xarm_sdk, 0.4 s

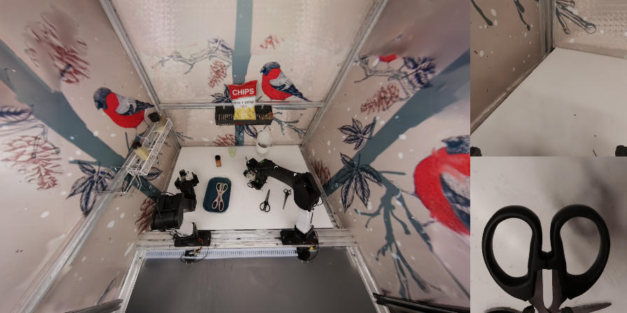R 288 -92 73, -1 0 -100, 77 -64 -1, 16. L 354 396 117, 88 43 -20, 43 -90 -3, 86. Camera -120 59 894, 64 0 -77, -1 -100 -1
right.set_servo_cartesian([287.7, -92.2, 72.7, -179.7, 0.6, 50.4])
right.set_gripper_position(156)
left.set_servo_cartesian([353.6, 396.3, 117.1, -170.9, -78.3, 16.6])
left.set_gripper_position(850)

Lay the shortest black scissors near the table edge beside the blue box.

right.set_servo_cartesian([286.5, -91.1, 71.8, -179.9, 0.9, 51.6])
right.set_gripper_position(0)
left.set_servo_cartesian([353.8, 396.0, 117.1, -170.9, -78.3, 16.6])
